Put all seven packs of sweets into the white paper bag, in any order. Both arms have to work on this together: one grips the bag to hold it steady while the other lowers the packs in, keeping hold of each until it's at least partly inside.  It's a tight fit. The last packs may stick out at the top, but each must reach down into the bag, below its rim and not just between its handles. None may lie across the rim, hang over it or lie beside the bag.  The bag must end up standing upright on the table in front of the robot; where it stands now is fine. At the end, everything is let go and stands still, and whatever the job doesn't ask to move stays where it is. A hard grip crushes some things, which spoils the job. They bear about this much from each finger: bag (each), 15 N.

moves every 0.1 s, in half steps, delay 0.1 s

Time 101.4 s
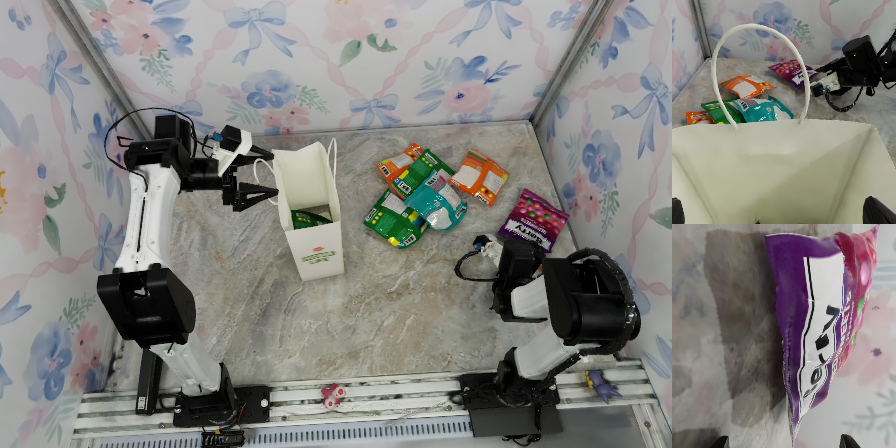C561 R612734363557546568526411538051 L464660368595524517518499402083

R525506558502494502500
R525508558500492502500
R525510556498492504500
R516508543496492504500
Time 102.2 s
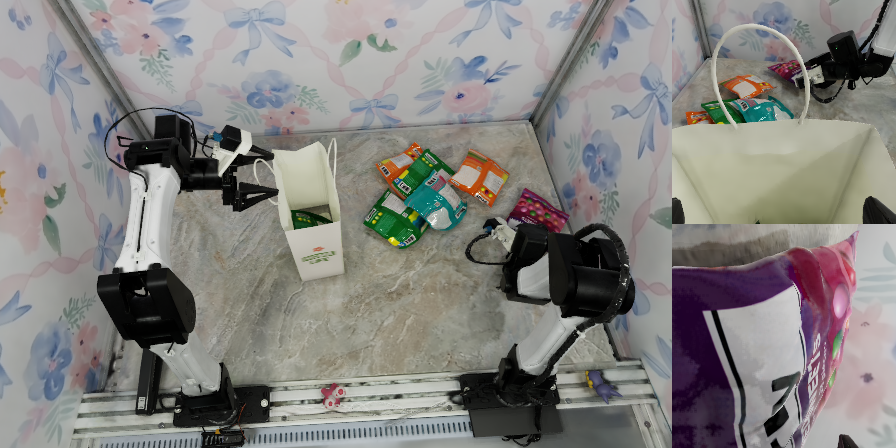C561 R620734374556544570526410536048 L464660368595524517518499402083

R499492514498496502494
R497490514500496502494
R497488514502496502494
R499484516502496502494
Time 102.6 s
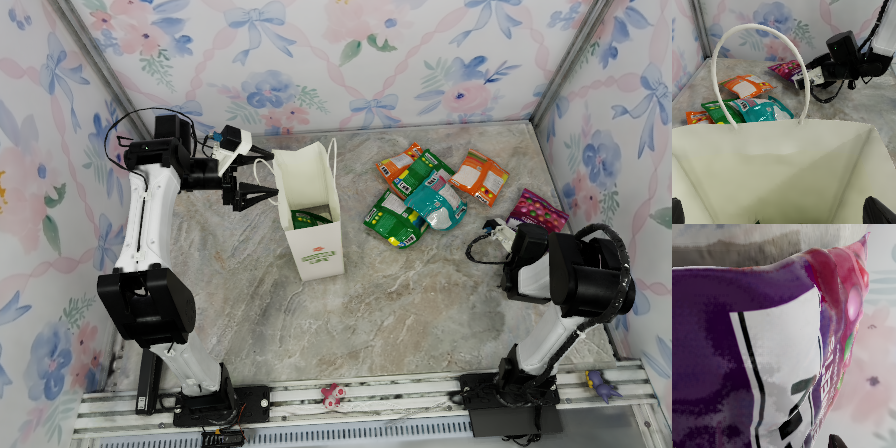C561 R620735374556546569526411538040 L464660368595524517518499402083

R499482518504496502494
R499480518504496502494
R499478518506496500494
R499478518506498500494
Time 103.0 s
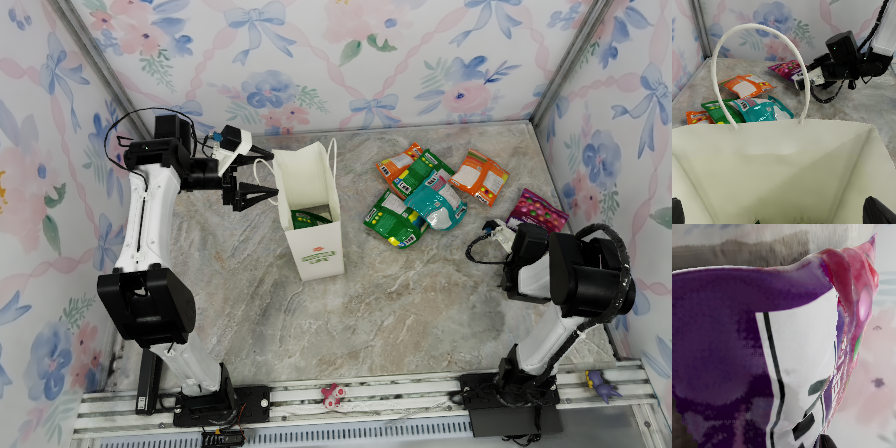C561 R620736374555547569526412539031 L464660368595524517518499402083

R499480516506498500494
R499480516506498500494
R499482514504498502494
R499486510504498502494
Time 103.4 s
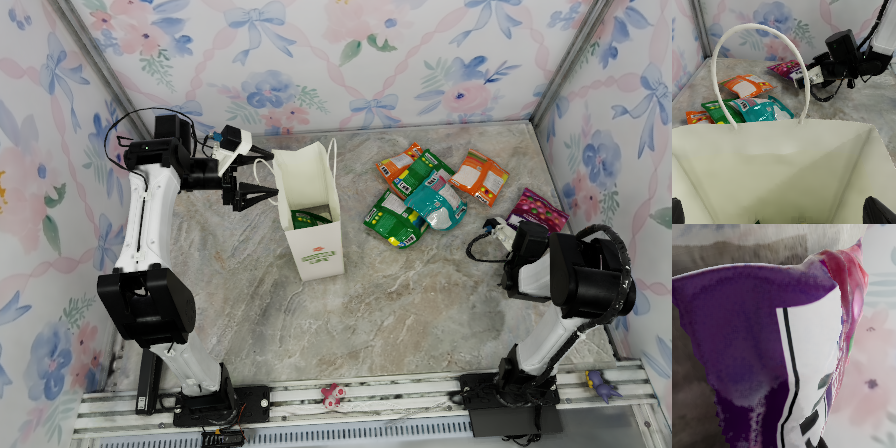C561 R620735375555546569526411538024 L464660368595525517518499402083

R498492508502498502494
R498498504502498500494
R498502502500498500494
R498502500500500500495
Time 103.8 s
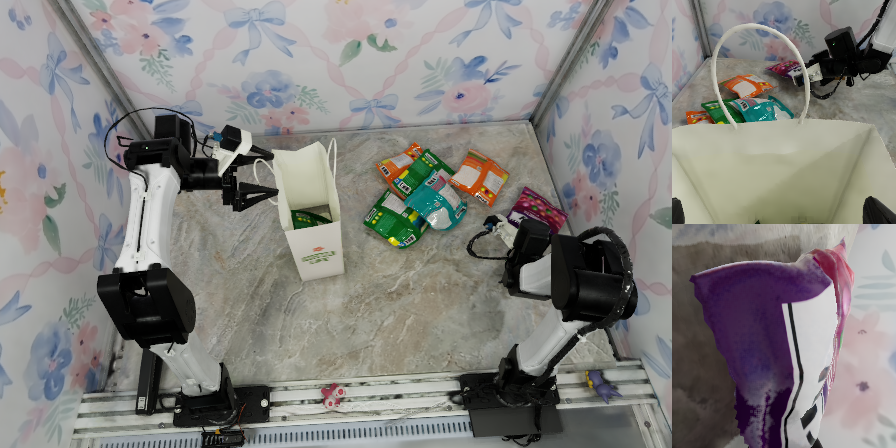C561 R620733376555545570526411537020 L464660368595525517518499402083

R498502500500500500495
R498506498500500500533
R496510498500500500533
R496514494500500500519
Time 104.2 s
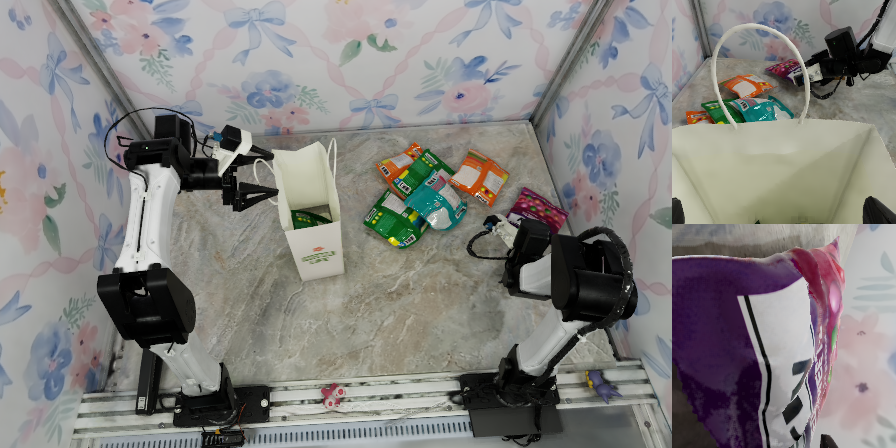C561 R620733376554545571526411537043 L464660368595525517518499402083

R496518492
R491520487
R487522479
R489518479
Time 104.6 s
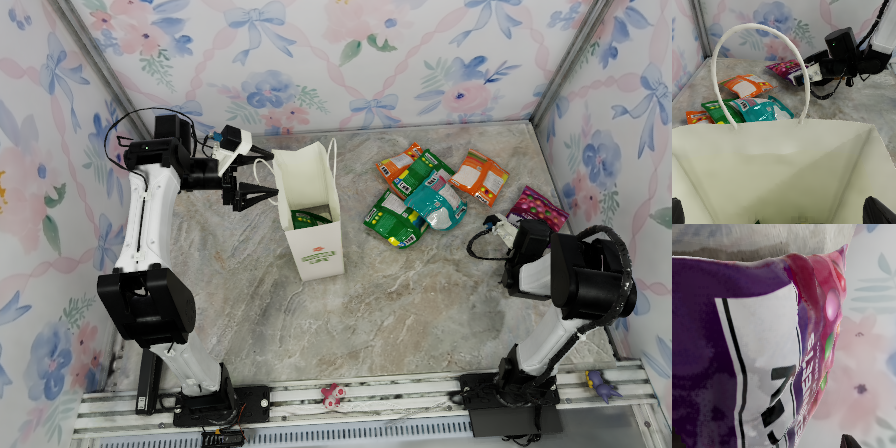C561 R619733376554544571526410536052 L464660368595525517518499402083

R495514482
R497508490498502500495
R499504490498502500495
R500502492498502500494
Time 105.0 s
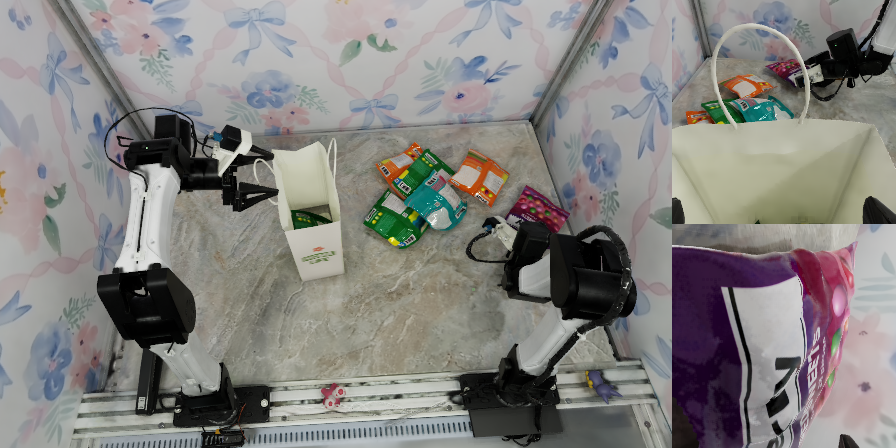C561 R619734376554545571526411537049 L464660368595525517518499402083

R500500492498502500494
R500498494498502500494
R498498496498502500494
R498498496498502500494
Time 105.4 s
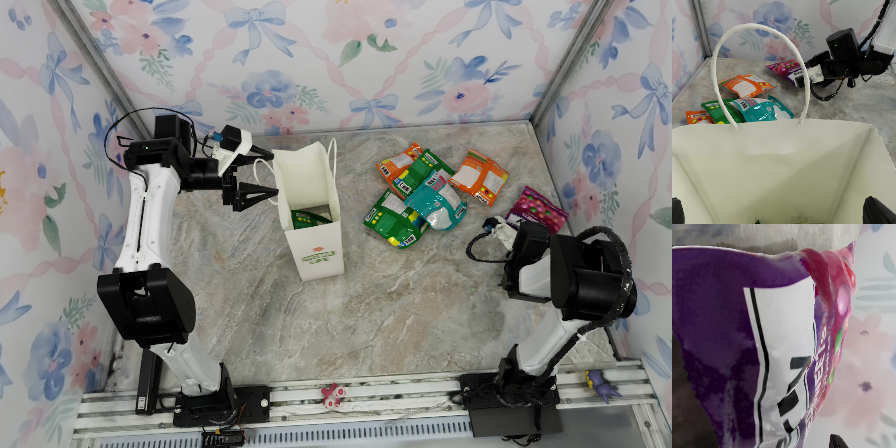C561 R619734375554545571526411537041 L464660368595525517518499402083

R498498496500502500494
R500496498500502500494
R500494498502502500494
R502496498502502500494
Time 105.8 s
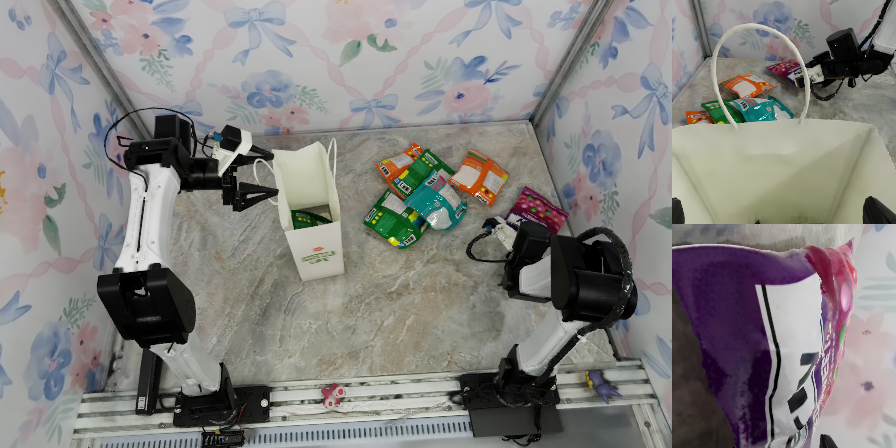C561 R619734375554546571526411538032 L464660368595525517518499402083

R502496498502502500494
R502498498500502500494
R500498498500502500494
R502500498500502500494
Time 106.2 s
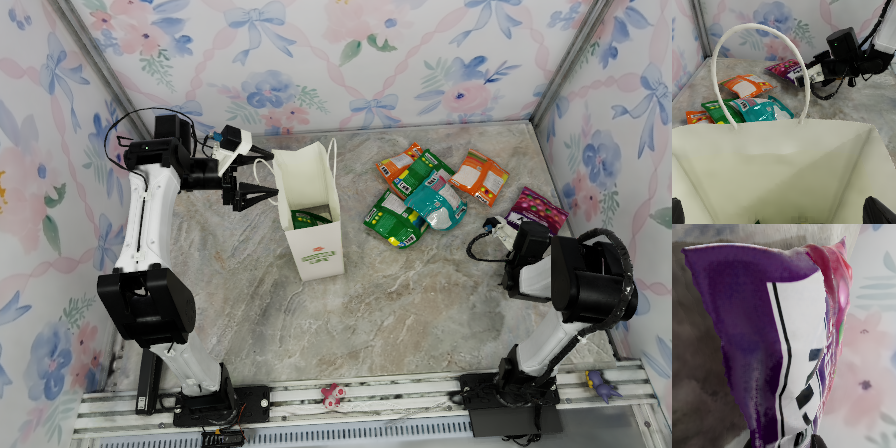C561 R619733375554546571526411537023 L464660368595525517518499402083

R500502498500502500494
R500502498500500500494
R500502498500500500494
R498502500498500500495
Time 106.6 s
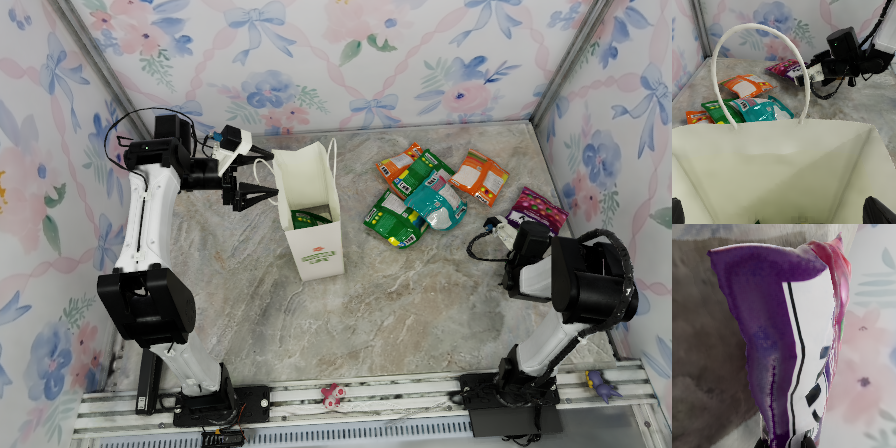C561 R619733375555546570527411537014 L464660368595525517518499402083

R498502500498500500495
hold
hold
hold
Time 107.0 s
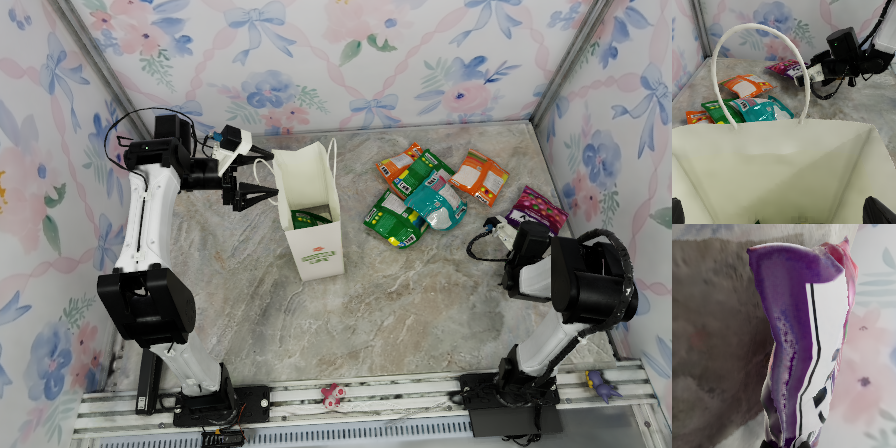C561 R619733375555546570527411537011 L464660368595525517518499402083

hold
R502498498506500508500
R504494498511500515500
R508484494528498536500
R513474489541498552500
R519466483556498569500
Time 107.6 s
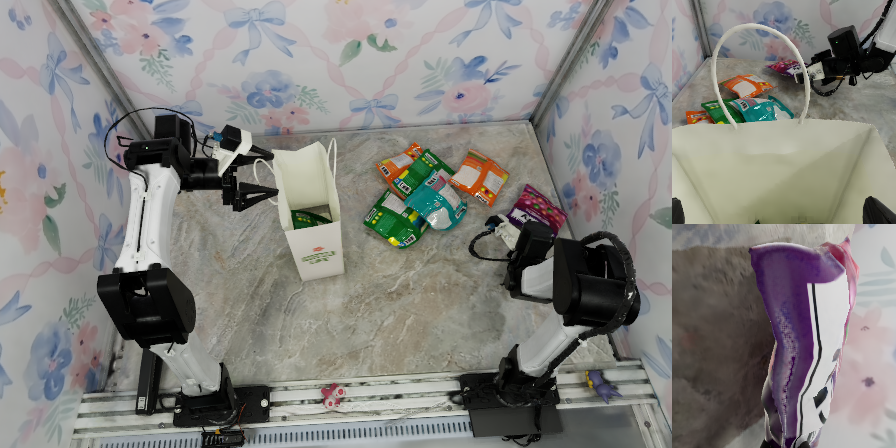C561 R620732374551547572535412532011 L464660368595525517518499402083

R517462485566496580500
R512458493575494584500
R508454494579492587500
R482416499578488581500
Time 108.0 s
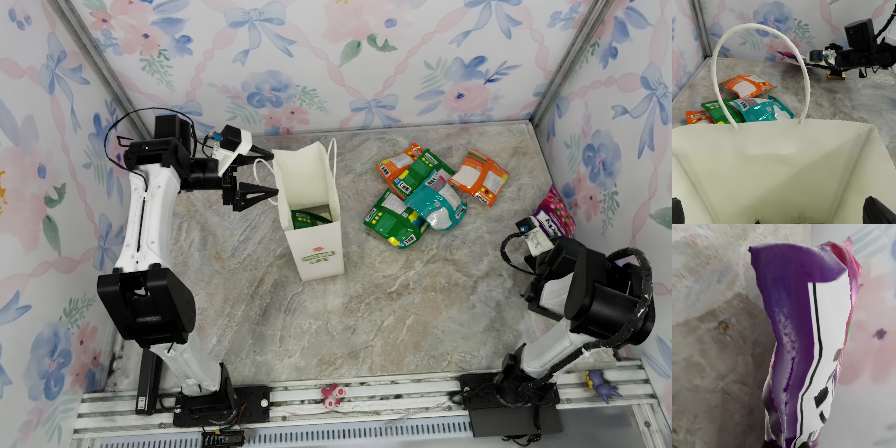C561 R627730369540543581567426506011 L464660368595525517518499402083

R462378500574486572500
R423354522561478558500
R402344540550474543500
R377380551528470534500
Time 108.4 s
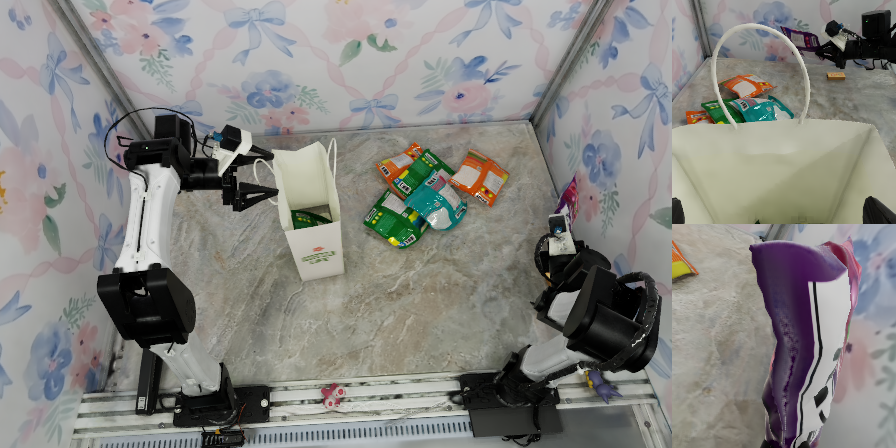C561 R624714368528526593588454487010 L464660368595525517518499402083

R367414554508470527500
R373426541501476520500
R380426525497482514500
R388420504499484510500
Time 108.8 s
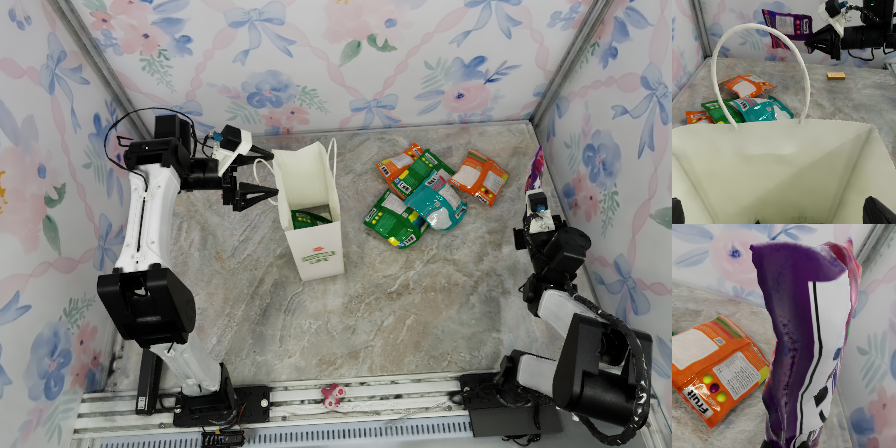C561 R600698376506520598594466501010 L464660368595525517518499402083

R388416492500486508500
R393412472502486508500
R396410460502486508500
R407410441502486508500
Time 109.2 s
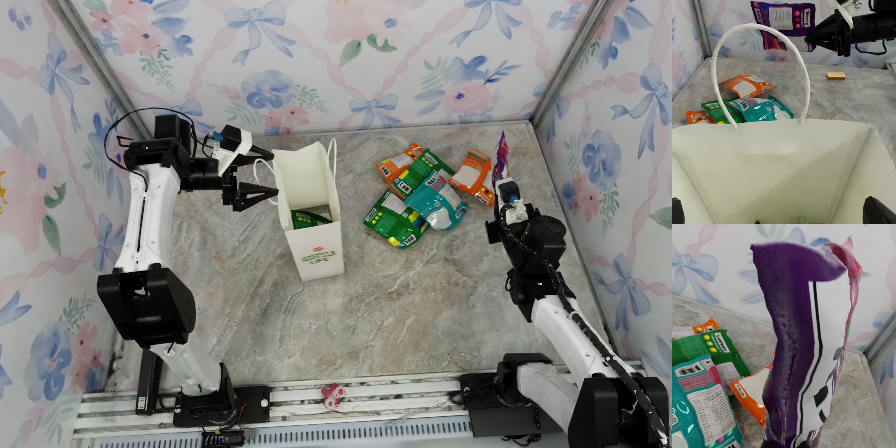C561 R578686373492521597594470514010 L464660368595525517518499402083

R416410427502484508500
R437416404499482510500
R454420387499480510500
R455424383497476512500
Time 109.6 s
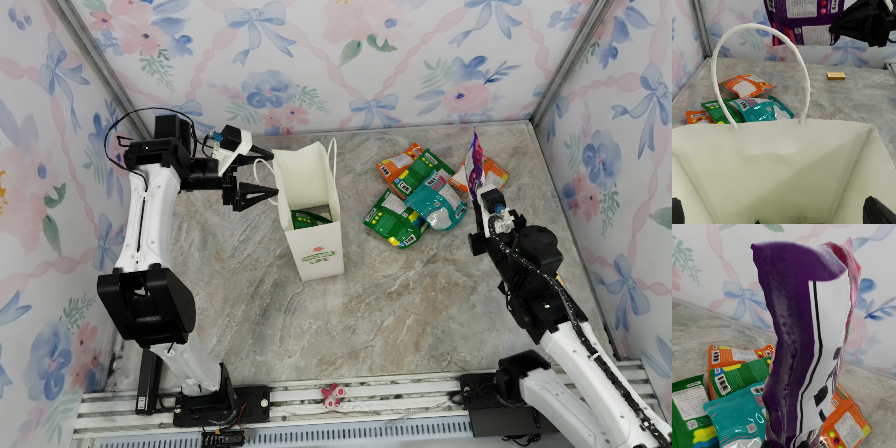C561 R563673359478519596593474527010 L464660368595525517518499402083

R444426387497472512500
R421426403495466512500
R411428419493466512500
R397428444493466514500
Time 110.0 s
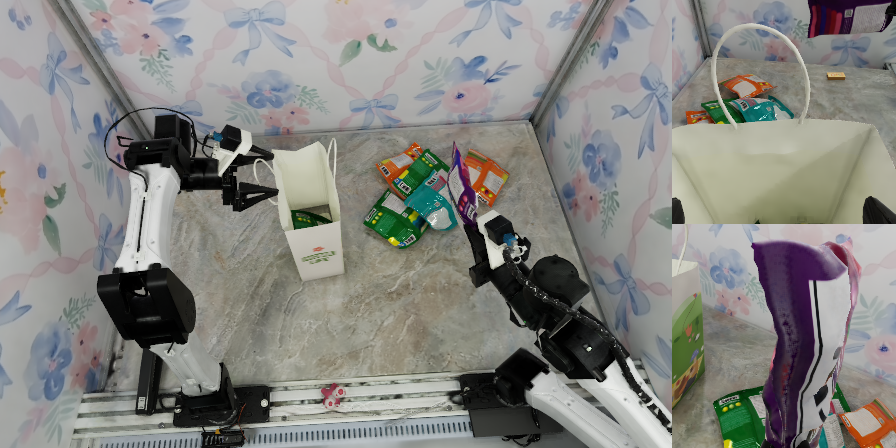C561 R550660339456517588586480546010 L464660368595525517518499402083

R390422466495470516500
R375426487497472518500
R366426494497470522500
R356424488499468526500
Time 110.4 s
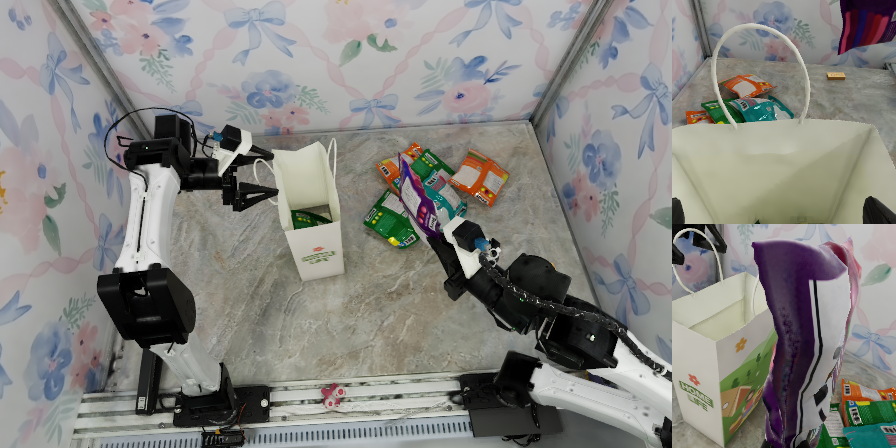C561 R531653331439522576575485565010 L464660368595525517518499402083

R349414475502466532500
R342412459502462536500
R345414451502462538500
R372416457502468536500
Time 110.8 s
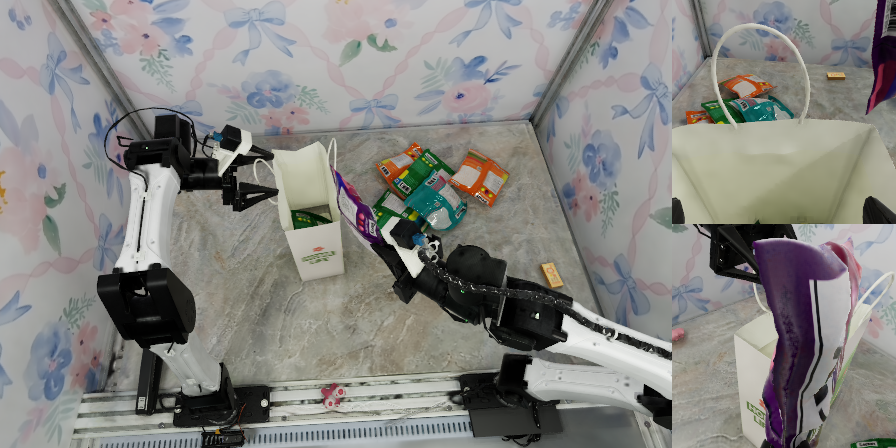C561 R507652327426526562562491578010 L464660368595525517518499402083

R396422462502474534500
R437426476504484530500
R465430488506490528500
R482434497506494526500
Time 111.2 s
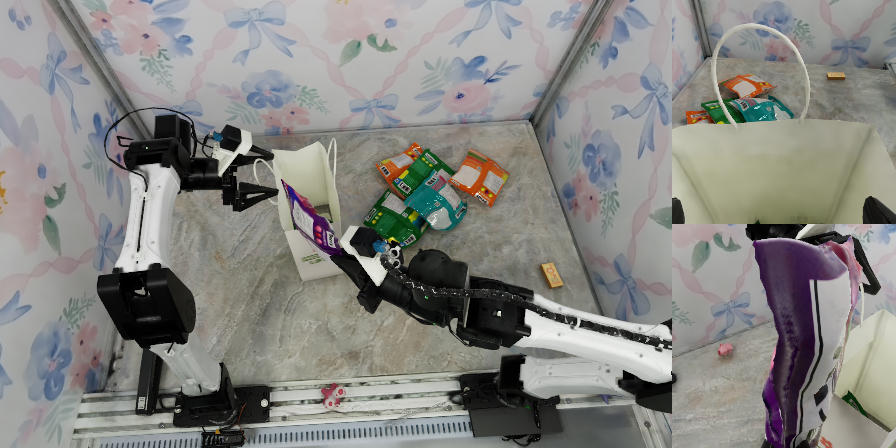C561 R493650322418523552553496585010 L464660368595525517518499402083

R486438499507496522500
R488442499507496522500
R488442499507496520500
R488448499507498518500
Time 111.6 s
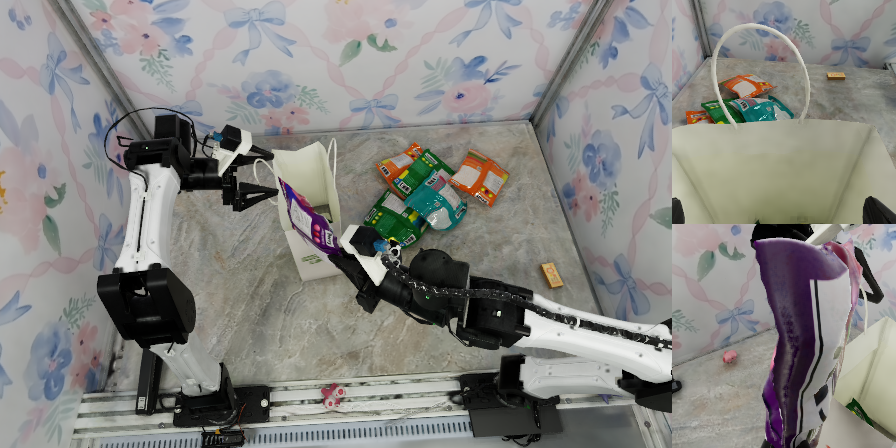C561 R492648321417520552552498585010 L464660368595525517518499402083

R490460499505498514500
R494476502503500510500
R496492502
hold
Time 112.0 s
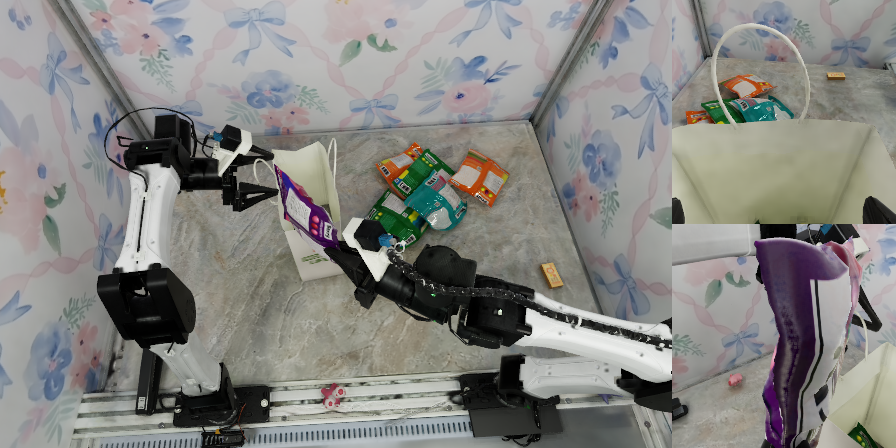C561 R491642321415513551552500585010 L464660368595525517518499402083

R500504500
R500506500
R500506500
R500506500
R500506500
R500506500
R500506500
R500506500
R500506500
R500506500
R500506500
R500506500
R500506500
R500506500
R496518528498518494500
R491530554495536490500
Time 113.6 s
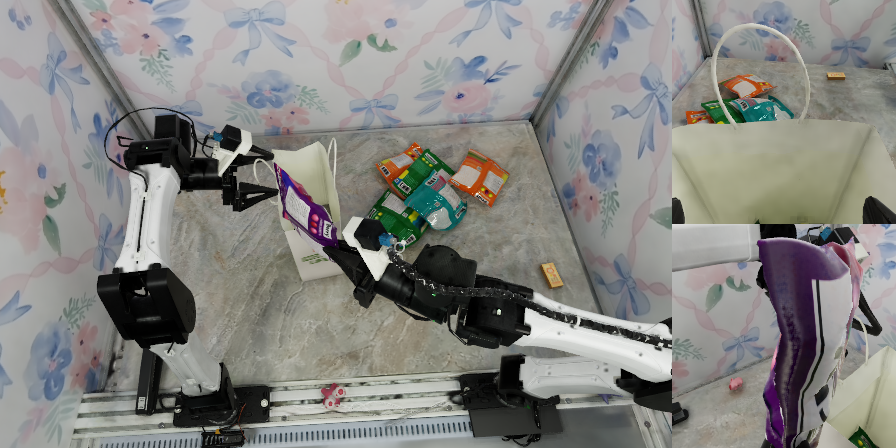C561 R491642322415512552552500585010 L464660368595525517518499402083

R487538579493552488500
R491528592493560490500
R500514602496560492500
R508504613498558494500
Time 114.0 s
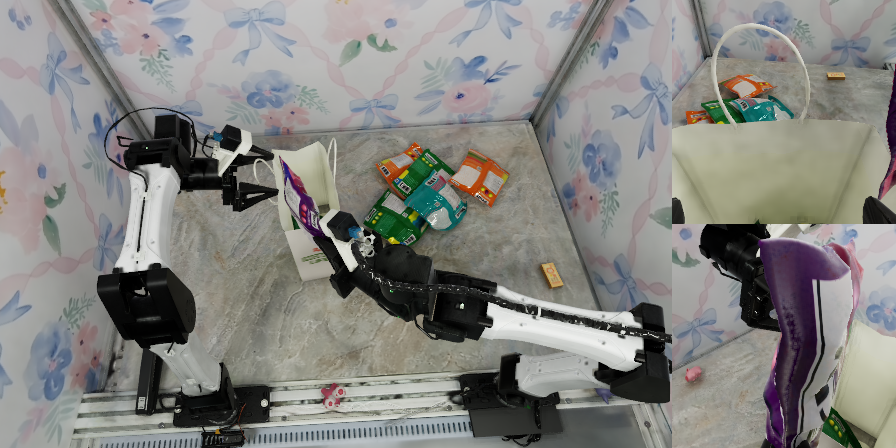C561 R486651331429522567568496573010 L464660368595525517518499402083

R509498617500546496500
R513498625500536496500
R512504613502524496500
R504508598502516496500
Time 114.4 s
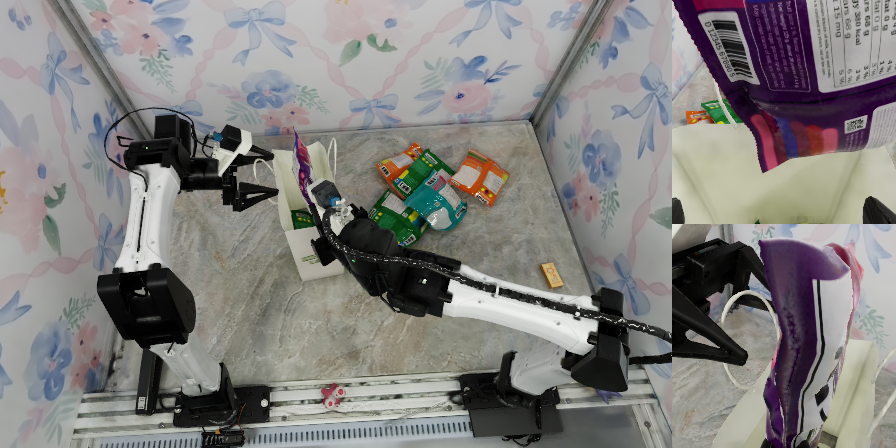C561 R484653349446524581582493557010 L464660368595525517518499402083

R501526560502506496500
R498538530
R505546510
R514560507
